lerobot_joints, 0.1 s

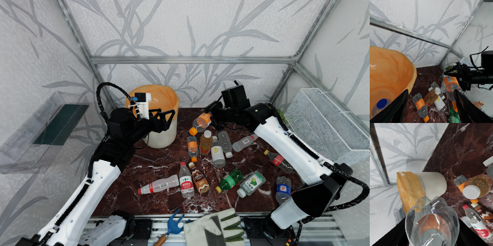R joints 31 98 102 -45 -8 79, 394 -43 307, 57 51 -65, -43 -49 -76, 60. L joints -15 65 60 -2 23 -23, 355 135 377, 78 -62 -12, -52 -74 43, 80. Camera -49 59 795, 64 0 -77, -1 -100 0
{"right_j1.pos": 31.0, "right_j2.pos": 97.5, "right_j3.pos": 101.6, "right_j4.pos": -45.4, "right_j5.pos": -8.5, "right_j6.pos": 78.5, "right_grip.pos": 66, "left_j1.pos": -15.2, "left_j2.pos": 64.8, "left_j3.pos": 60.5, "left_j4.pos": -2.3, "left_j5.pos": 22.7, "left_j6.pos": -23.4, "left_grip.pos": 88}

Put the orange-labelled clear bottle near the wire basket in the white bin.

{"right_j1.pos": 34.7, "right_j2.pos": 100.0, "right_j3.pos": 106.9, "right_j4.pos": -40.0, "right_j5.pos": -3.3, "right_j6.pos": 89.0, "right_grip.pos": 21, "left_j1.pos": -16.6, "left_j2.pos": 60.6, "left_j3.pos": 54.1, "left_j4.pos": 12.4, "left_j5.pos": 20.3, "left_j6.pos": -27.0, "left_grip.pos": 89}
